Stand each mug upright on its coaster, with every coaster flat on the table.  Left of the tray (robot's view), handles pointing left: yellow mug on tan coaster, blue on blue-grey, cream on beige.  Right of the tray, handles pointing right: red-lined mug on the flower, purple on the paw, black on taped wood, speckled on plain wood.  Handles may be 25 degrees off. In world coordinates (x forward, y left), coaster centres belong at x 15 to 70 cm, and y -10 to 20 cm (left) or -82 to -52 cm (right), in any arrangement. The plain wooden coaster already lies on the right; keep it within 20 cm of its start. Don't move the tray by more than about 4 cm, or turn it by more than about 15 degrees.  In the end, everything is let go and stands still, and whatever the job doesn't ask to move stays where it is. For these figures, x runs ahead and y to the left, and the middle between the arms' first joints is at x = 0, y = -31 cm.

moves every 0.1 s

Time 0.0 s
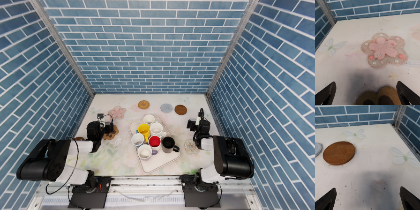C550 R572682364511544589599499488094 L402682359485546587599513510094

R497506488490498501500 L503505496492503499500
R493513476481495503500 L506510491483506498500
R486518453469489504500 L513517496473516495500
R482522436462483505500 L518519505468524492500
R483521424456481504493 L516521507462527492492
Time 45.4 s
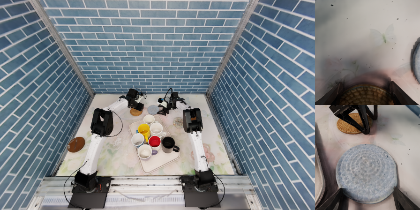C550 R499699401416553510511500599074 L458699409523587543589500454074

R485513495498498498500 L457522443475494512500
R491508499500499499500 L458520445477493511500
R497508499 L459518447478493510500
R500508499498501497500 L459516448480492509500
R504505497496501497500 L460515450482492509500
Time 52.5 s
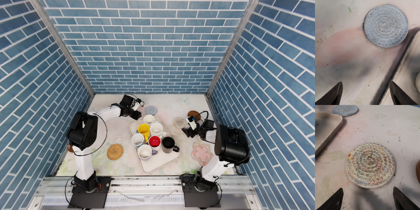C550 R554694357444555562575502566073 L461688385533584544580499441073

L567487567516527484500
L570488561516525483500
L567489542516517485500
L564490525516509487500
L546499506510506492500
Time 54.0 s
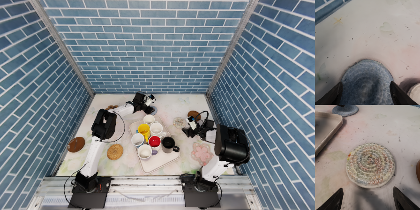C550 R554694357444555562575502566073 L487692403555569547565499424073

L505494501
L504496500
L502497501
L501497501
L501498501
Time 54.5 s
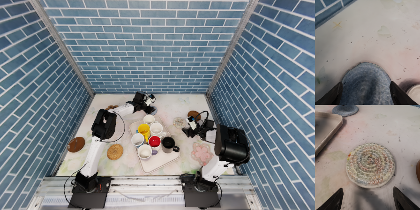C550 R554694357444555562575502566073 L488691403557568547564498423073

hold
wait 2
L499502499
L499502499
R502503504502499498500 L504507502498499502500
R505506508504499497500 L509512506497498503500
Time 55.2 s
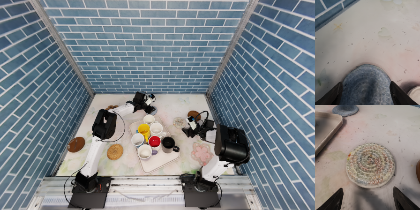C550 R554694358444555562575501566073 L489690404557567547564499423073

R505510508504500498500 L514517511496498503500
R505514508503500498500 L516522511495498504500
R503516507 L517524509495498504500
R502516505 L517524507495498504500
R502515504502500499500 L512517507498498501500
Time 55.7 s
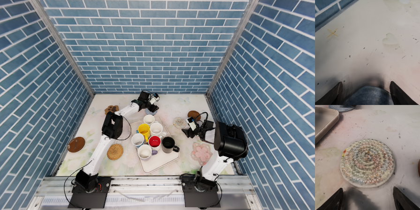C550 R555698359444554563575500566073 L497696411557568547563500423073

R502514503 L508510508502498499500
R499511505499501500500 L502509503
R497512507497503500500 L501508503
R491513512495502500500 L492515495497497504500
R486513518494502499500 L483524487492497508500
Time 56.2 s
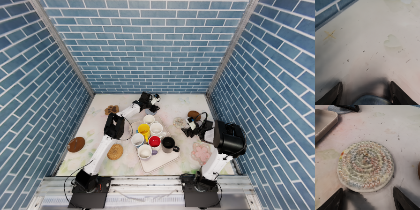C550 R554699361443552564575500567073 L498698413558566548563500423073

R479514522494498499500 L474522482489498511500
R477515520493495499500 L466522476487499514500
R478516520493494499500 L450533462480498521500
R478517520492494498500 L434544451473497527500
R477518519492494498500 L434539455475497525500
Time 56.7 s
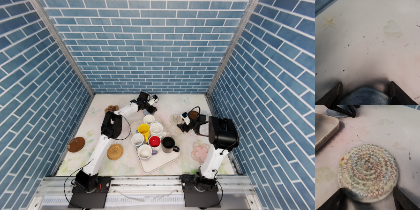C550 R545699371438553558568500573073 L491699408553574542562500422073

R476520518492493498500 L439534460478497522500
R476521517492493498500 L441533460479497521500
R476522516492492497500 L442531459479497521500
R475523515491492497500 L442529458479497521500
R475524514491491497500 L441528458479496521500
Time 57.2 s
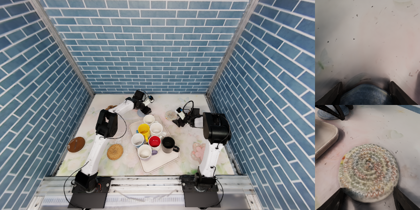C550 R536699381432554550560500580073 L478699403544583535562500422073

R476525513491490497500 L442526458480496521500
R476526512491490497500 L442524459480495521500
R475527511491489497500 L443522460481495520500
R473529510490488496500 L444520461481495519500
R471529508490487497500 L444518461482495518500
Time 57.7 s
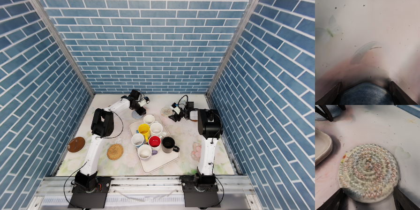C550 R527699391427555541549500587073 L466699398533590528564500424073

R470529505490487497500 L445516462483494517500
R468530501490486497500 L447515463485494516500
R466530498490485498500 L448513465486493514500
R464530495489485498500 L450512465487493513500
R464530492489485498500 L451511466489493511500
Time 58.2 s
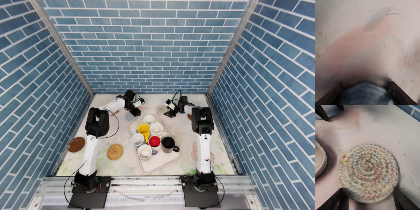C550 R516699399421555528534500594073 L454699394526594524568500427073

R463530488489485497500 L453510465490493510500
R462531485489485497500 L455509464491492509500
R462531481488485497500 L458509463491492508500
R462531478488485497500 L461508462492492507500
R465526480491486499500 L463508459492492506500
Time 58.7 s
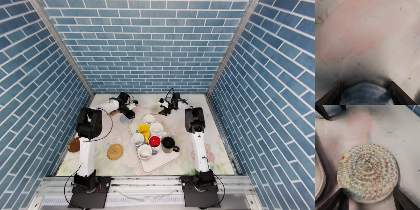C550 R503699401418555514517500599073 L443699387522595524573500432073

R469520483493487500500 L464508457493492506500
R477515489496490501500 L465508456493493506500
R483511495498493502500 L467507455493493506500
R489510495498496501500 L468507455493494505500
R492509496497498500500 L468507454493494505500
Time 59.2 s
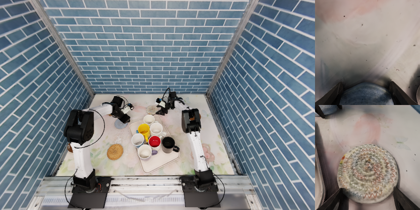C550 R497699400417555508509500600073 L434699376520595524578500437073

R496505493495498500500 L468507453493494505500
R499501490494497500500 L469507453493495505500
R500494492495498500500 L470507453493495505500
R500487494496498500500 L470507453493496505500
R501479499499502500504 L471507452493496505500
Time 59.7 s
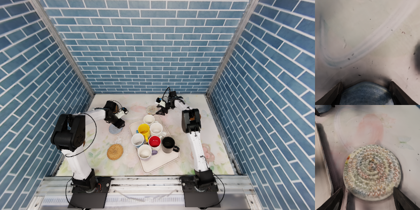C550 R497697399417556505509504600074 L425699365518595525581500442073

R503469504502505500500 L471507452493496505500
R520461508504521499507 L472507452493496505500
R537450515508537497505 L472507452493497504500
R554443512507550495508 L473507452493497504500
R562437518508556493505 L474507451493497504500
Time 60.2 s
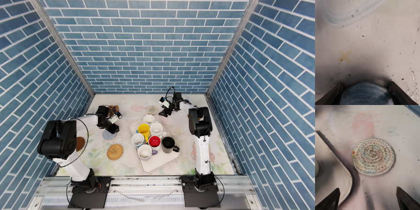C550 R508687392426562526538507592084 L416699354516596525584500446073

R556444510504550493500 L475507451493497504500
R548456500499542493500 L475507451493497503500
R530476500500526496500 L476507451493497503500
R516493501503513498500 L477507451493497503500
R507504502502505499500 L480507450493497503500
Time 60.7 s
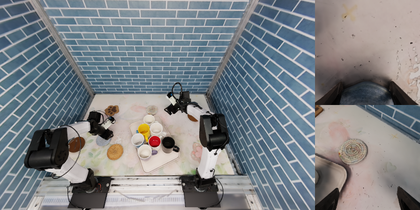C550 R521674390444566550568503573085 L407699343514596525587500450073

R503506501501502499500 L481507449493497502500
R502498505 L483507448492497502500
R502497506503501499500 L485508447492497502500
R502497506503501499500 L488508446492498501500
R502497506503501499500 L489508445492498501500
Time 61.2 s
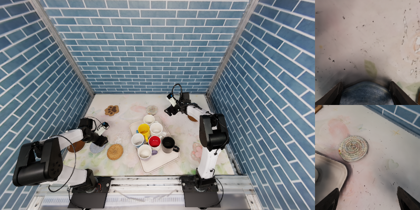C550 R521676389444566550568504573085 L400699331512596526589501455073

R502497506503502499500 L490507451493498501500
R502497506503502499500 L492506457494499500500
R502497506503501499500 L495506466495499500500
R502497505 L498505473495498499500
R501498504 L502505478495498499500
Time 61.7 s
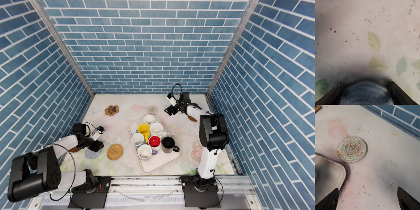C550 R521675390444566551569502572085 L396699323510596527590503457073

R501498503 L503506480494498499500
R501499502 L506502479493498498500
L508498479492498497500
L507489482493498498500
L505480488496499499500
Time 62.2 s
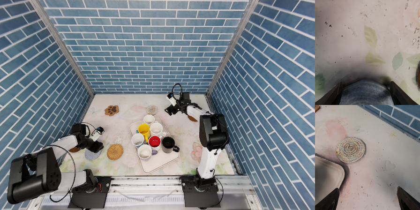C550 R521675390445565552569501572085 L396698321511596524591500458073

L502482491497498499500
L503489490497498499500
L505499485495498498500
L505501485495499498500
L504501487496498499500
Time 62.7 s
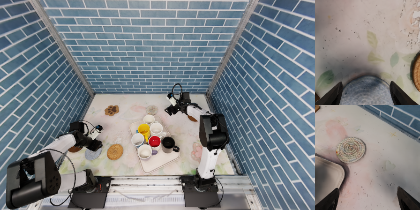C550 R521675390445565552569501572085 L396694322511596525591501458073

L504501488496499499500
L504501489497499499500
L503502491497499499500
L502503493
L501504494
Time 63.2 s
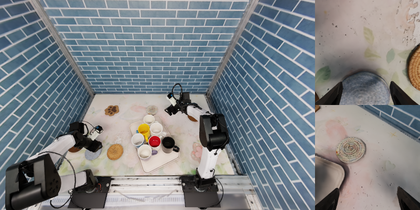C550 R521675390445565552569501572085 L397693320511597523591499459073

L501503496
L500502498
hold
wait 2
L505494499498500500500
L510487498497499499500
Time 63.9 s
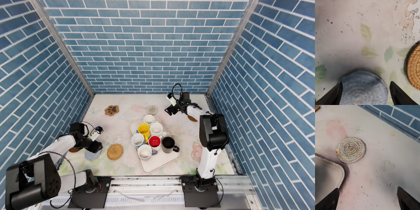C550 R521675390445565552569501572085 L398694318512597521591497459073

L527483523503500498500
L540479551510501498500
L553481572515505497500
L558486580516506495500
L560490580516507494500
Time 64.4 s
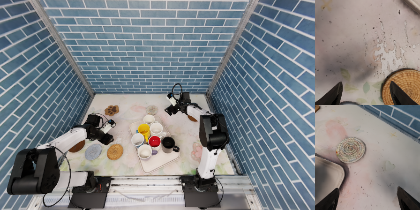C550 R521675390445565552569501572085 L417691334518595525586497448073

L561489580516508493500
L562488581516509492500
L563487580515510490500
L563488579514510490500
L564489577513510489500
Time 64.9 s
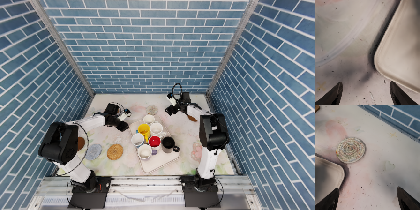C550 R521675390445565552569501572085 L440690361529590533577498437073

L564489575513511489500
L565489574512511488500
L566490571512511488500
L567491569511511488500
L570491564511510487500
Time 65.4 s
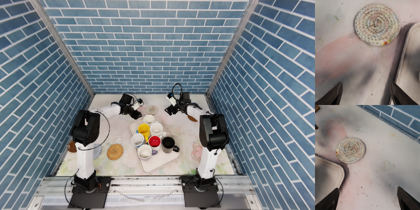C550 R521675390445565552569501572085 L463690388543582538568498427073

L572490561510509486500
L568486548513505484500
L564482537517501483500
L543494515512501489500
L528504507508502494500
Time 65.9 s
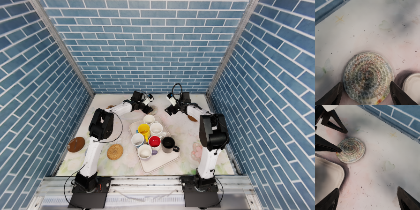C550 R521675390445565552569501572086 L485689401556570544564497423073

L513506506505502497500
L505508506503501499500
L502507507503500499500
L503504508503500498500
L503503508504500498500
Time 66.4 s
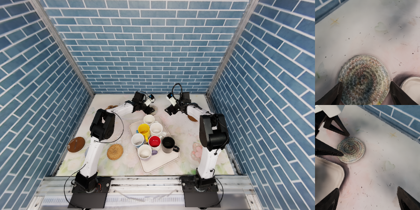C550 R521675390445565552569501572086 L487690400557570544563498422073

L503503508504500498500
L502502507503500499500
L501501505
L500499503
L501496503
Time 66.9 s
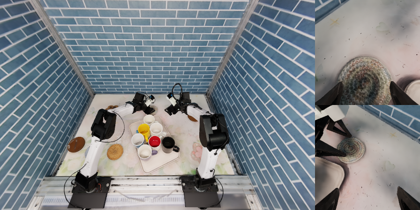C550 R521675390445565552569501572086 L488692401557569545563499422073

L500495503
L500496502
L500497501
L500497501
L500497501
L500497501
L500497501
L500497501
L504501504499500500500
L508506507498499501500
L513513510497499502500
